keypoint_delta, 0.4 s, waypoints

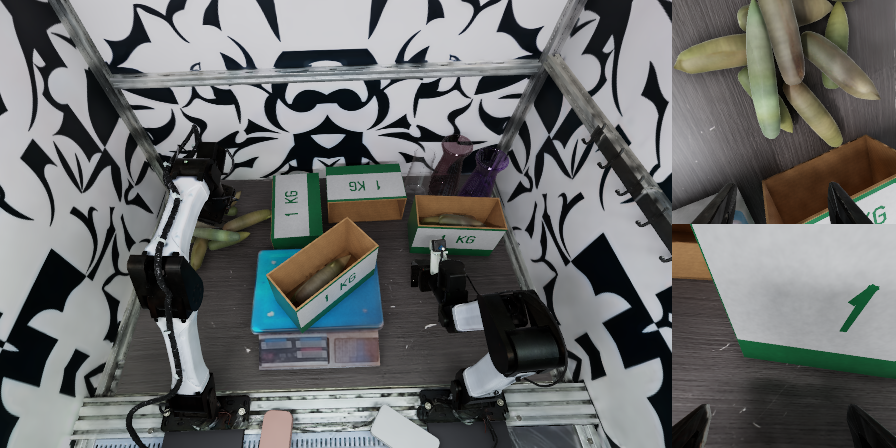R 263 907 489, -4 52 85, 100 -6 8, 91. L -324 772 573, -14 96 25, 24 -21 95, 59. Camera 959, -1 82 57, 100 1 0

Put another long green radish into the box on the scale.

R500500500500500500500500500 L488504502486504494499499481
